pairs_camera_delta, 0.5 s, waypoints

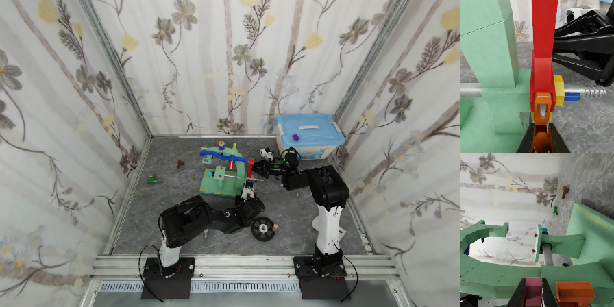R 107 67 927, -99 -9 9, 3 55 84, 15. L 84 165 892, 14 -56 82, 99 12 -9, 14. Camera 897, 0 -63 -78

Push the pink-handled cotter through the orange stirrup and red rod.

R: position x=-9 y=+28 z=-13 rotation rx=-2.5 ry=-4.8 rz=-6.6 grip=-15 | L: position x=+0 y=+0 z=+0 rotation rx=+0.1 ry=+0.3 rz=-0.1 grip=-14
